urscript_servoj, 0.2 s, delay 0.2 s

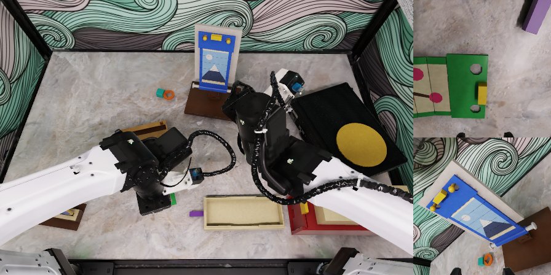R joints 44 81 53 8 37 63, 370 -89 257, 96 9 -27, -15 -66 -73, 30. L joints -48 90 61 -61 0 25, 174 106 86, 0 -1 -100, -95 -30 0, 30. Camera 11 -5 708, 47 -1 -88, 0 -100 1
servoj([0.7681, 1.4101, 0.9244, 0.1329, 0.6403, 1.0971]) # right
rq_move(175) # right
servoj([-0.8335, 1.5713, 1.0711, -1.0618, -0.0034, 0.4278]) # left
rq_move(176) # left

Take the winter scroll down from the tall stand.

servoj([0.7981, 1.5680, 1.0990, 0.1909, 0.8406, 1.4690]) # right
servoj([-0.8335, 1.5714, 1.0711, -1.0632, -0.0034, 0.4278]) # left
